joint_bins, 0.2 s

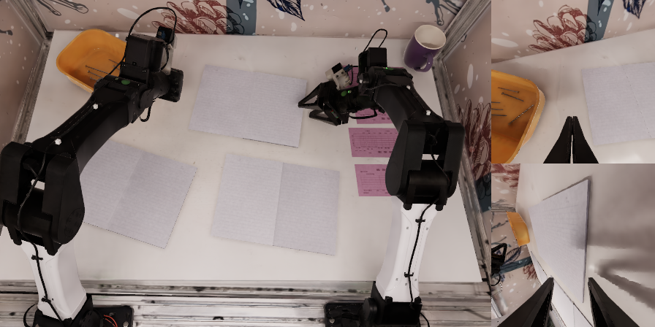R joints -1 137 107 -49 -46 17, 497 -201 43, 17 73 -67, -16 -65 -75, 45. L joints -17 120 93 -18 0 0, 539 138 116, 67 -20 -72, -29 -96 0, 0. Camera -1 -3 854, 39 -4 -92, -2 -100 3

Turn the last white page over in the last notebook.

130 128 127 131 128 131 136 128 128 128 128 128 128 0
